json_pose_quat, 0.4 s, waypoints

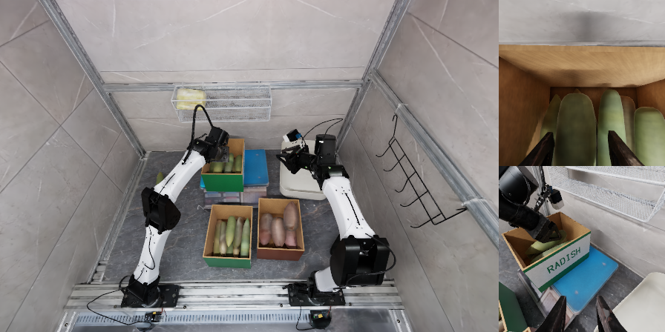R 425 -193 323, 64 67 -37, 72 -69 0, 30. L 540 71 197, 61 -3 -79, -2 -100 3, 54. Camera -109 -72 913, 63 1 -78, -1 -100 -2
{"right": {"position": [0.425, -0.193, 0.323], "rotation": [0.219, -0.761, -0.325, -0.517], "gripper": 0.030}, "left": {"position": [0.540, 0.071, 0.197], "rotation": [0.016, 0.946, -0.004, 0.324], "gripper": 0.054}}

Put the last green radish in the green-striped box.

{"right": {"position": [0.425, -0.193, 0.324]}, "left": {"position": [0.519, 0.078, 0.271], "rotation": [0.027, 0.904, -0.007, 0.428]}}
